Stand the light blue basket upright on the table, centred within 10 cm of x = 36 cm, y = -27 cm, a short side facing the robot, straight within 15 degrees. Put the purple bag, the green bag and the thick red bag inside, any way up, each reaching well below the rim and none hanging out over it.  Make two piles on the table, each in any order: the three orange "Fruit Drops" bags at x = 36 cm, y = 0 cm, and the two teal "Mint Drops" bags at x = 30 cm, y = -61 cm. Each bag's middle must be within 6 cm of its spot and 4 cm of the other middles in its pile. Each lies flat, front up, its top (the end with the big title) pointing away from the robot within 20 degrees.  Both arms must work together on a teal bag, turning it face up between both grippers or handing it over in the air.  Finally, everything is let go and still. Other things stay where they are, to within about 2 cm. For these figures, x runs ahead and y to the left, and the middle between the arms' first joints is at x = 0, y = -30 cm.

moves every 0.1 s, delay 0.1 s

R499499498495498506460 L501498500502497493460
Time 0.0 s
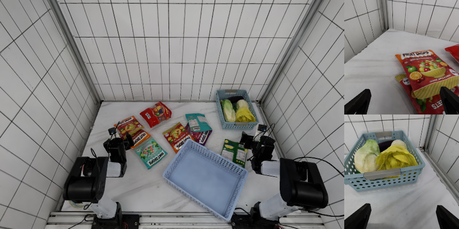C550 R609702380518532593598504480094 L427703379469534589594496534093

R499497497491495512460 L502496501503494486460
R497494494488493517472 L504494501504491481471
R494491494488492519492 L505489503506489478492
R488499488485490521495 L507486506508489477500
R486507482483489523500 L507487507508488476500
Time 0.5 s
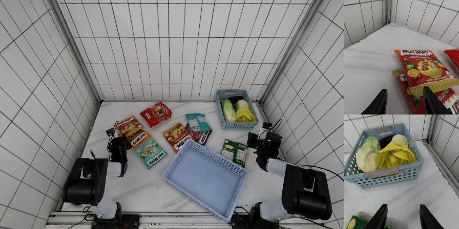C550 R610700378507545589597517483047 L429703379470538587588477541046

R485511477482489524500 L509490507508487475500
R483509476483489524500 L510490507507487475500
R481507475484489523500 L512490508508486475500
R480506474484489523500 L511491507508486475500
R481505473485489523500 L512493507508486475500
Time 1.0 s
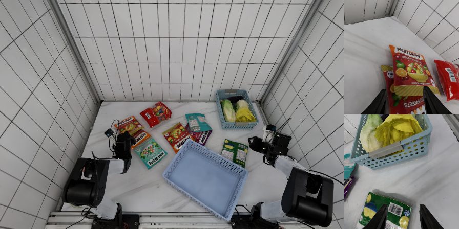C550 R607705368483563576590541485047 L435702381470542586569447549046

R481505472485489523500 L512496507507486476500
R481507472485488523500 L512498507506486476500
R480511472485488524500 L513500508505486476500
R480512472484487524500 L512504507505486476500
R480511472485487524500 L511505506505486476500
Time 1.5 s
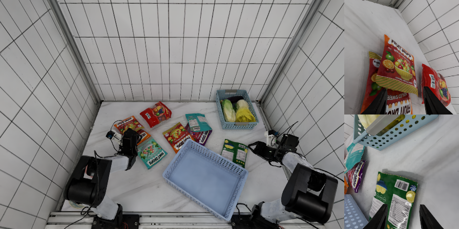C550 R605709360462569562579559483047 L441701384471544585546428552046

R481508475486488524500 L510506505505486476500
R482506476486488524500 L510506506505486476500
R483504479486489524500 L509505506505487476500
R484502482486489525500 L509506506505487476500
R485501485488490523500 L506506504505487476500
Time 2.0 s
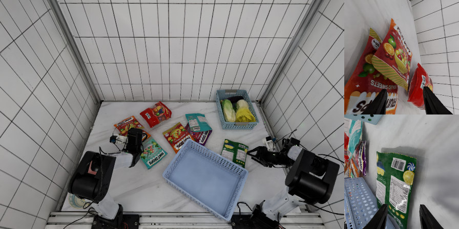C550 R603714354440566544565573479047 L445704385473547584516416552046

R485501487489492521500 L506507504505487476500
R486501489493494516500 L503508504504489480500
R487500492496497512500 L502508504503491485500
R490499495498499508500 L502507504503494489500
R492502496498499506500 L501506505502496493500
